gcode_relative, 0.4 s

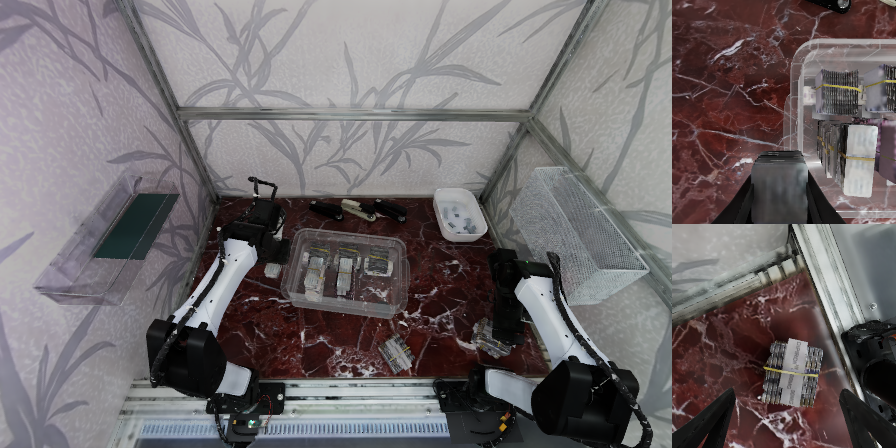R 146 -392 125, -13 -37 -92, -93 38 -2, 91. L 335 237 185, 41 -5 -91, -13 -99 0, 37. Camera -120 76 883, 63 -1 -77, -1 -100 1

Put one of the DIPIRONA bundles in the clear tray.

T1 G91 G1 X-4.8 Y-3.7 Z-12.7 A0.1 B0.8 C-2.4 S90.9
T2 G91 G1 X0.3 Y0.1 Z-0.1 A0.1 B-0.2 C0.0 S23.4
